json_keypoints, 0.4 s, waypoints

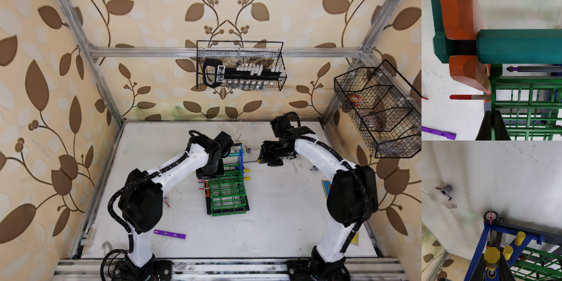R 387 -148 134, 22 35 -91, -96 -9 -26, 13. L 315 71 138, 20 2 -98, 9 -100 0, 4. Camera -130 63 898, 63 0 -77, 0 -100 0
{"right": {"points": [361.4, -189.3, 243.6, 403.2, -146.0, 138.5, 371.5, -149.1, 129.8]}, "left": {"points": [290.8, 68.8, 255.2, 316.2, 58.9, 137.7, 314.0, 82.5, 137.7]}}

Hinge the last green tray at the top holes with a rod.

{"right": {"points": [362.0, -180.5, 242.3, 396.5, -136.0, 135.9, 377.2, -137.8, 130.7]}, "left": {"points": [290.9, 68.7, 255.2, 316.0, 60.7, 137.7, 314.2, 80.6, 137.7]}}
